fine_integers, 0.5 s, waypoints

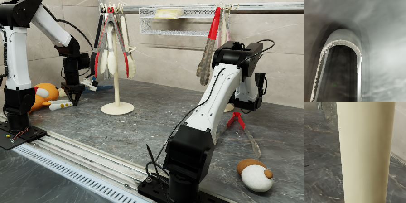R 582 -196 76, 47 88 -7, 88 -47 0, 45. L 265 341 13, -2 1 -100, -29 -96 0, 4. Camera -374 -458 372, 80 49 -34, 53 -85 0
58174,-19550,7563,-16177,-9790,-15138,4513,26528,34136,1313,-31037,4574,346,369

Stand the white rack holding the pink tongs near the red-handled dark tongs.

58864,-19096,7067,-16503,-9462,-15112,4382,26440,34039,917,-31025,4614,277,0
